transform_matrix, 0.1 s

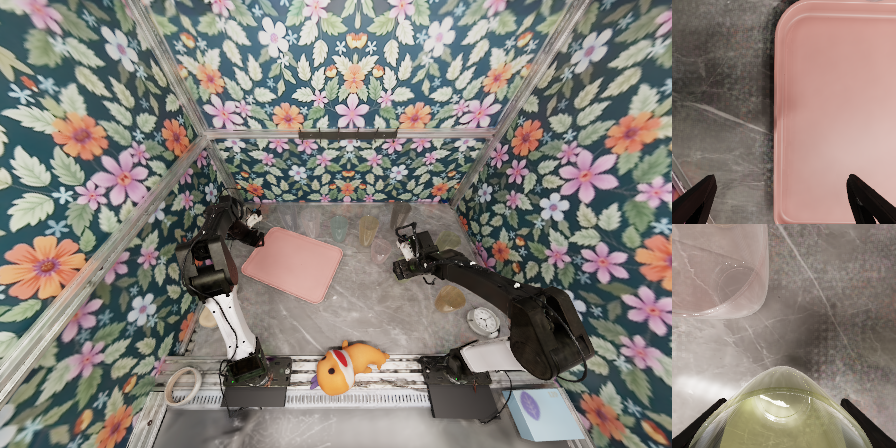R 322 -204 77, 39 12 -91, 31 -95 1, 78. L 452 419 82, 22 -9 -97, -36 -93 1, 93. Camera -46 64 803, 63 0 -78, -1 -100 0
right matrix: 0.869 0.306 0.390 0.322 0.281 -0.952 0.120 -0.204 0.408 0.005 -0.913 0.077; gripper: 0.078
left matrix: 0.904 -0.365 0.222 0.452 -0.353 -0.931 -0.092 0.419 0.241 0.005 -0.971 0.082; gripper: 0.093

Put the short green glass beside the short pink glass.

right matrix: 0.906 0.200 0.372 0.377 0.189 -0.980 0.066 -0.241 0.378 0.010 -0.926 0.071; gripper: 0.065
left matrix: 0.905 -0.364 0.221 0.452 -0.353 -0.931 -0.092 0.419 0.239 0.006 -0.971 0.082
